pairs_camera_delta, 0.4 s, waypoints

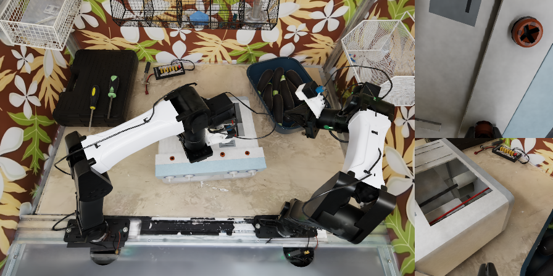R 243 -69 707, -73 -18 66, 55 -73 41, 0. L -33 50 705, 0 48 88, 38 81 -44, 13. Camera 834, 1 -48 -88

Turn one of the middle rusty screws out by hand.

R: position x=+0 y=+0 z=+0 rotation rx=+0.1 ry=-0.1 rz=+0.0 | L: position x=-1 y=-2 z=+1 rotation rx=-0.7 ry=-29.0 rz=-54.3 grip=-6
